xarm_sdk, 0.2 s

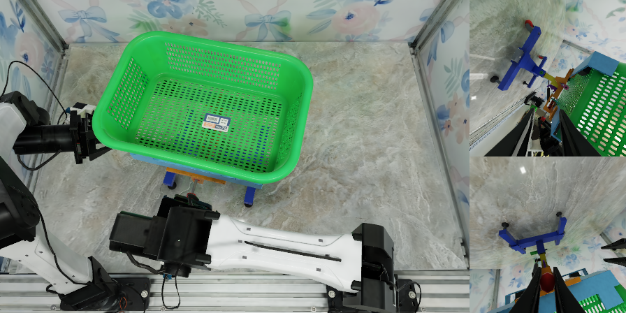R 166 99 204, 58 8 -81, 23 94 26, 18. L 327 273 193, 22 -93 -31, 42 -19 89, 38. Camera -2 0 844, 39 1 -92, 0 -100 -1
right.set_servo_cartesian([166.1, 99.3, 203.8, 162.3, 31.4, 156.8])
right.set_gripper_position(170)
left.set_servo_cartesian([326.8, 272.6, 192.8, 109.1, 20.3, 20.3])
left.set_gripper_position(346)

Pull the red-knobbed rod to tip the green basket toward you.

right.set_servo_cartesian([161.7, 98.6, 201.8, 162.9, 31.0, 157.2])
right.set_gripper_position(0)
left.set_servo_cartesian([326.6, 272.5, 193.0, 109.0, 20.2, 20.3])
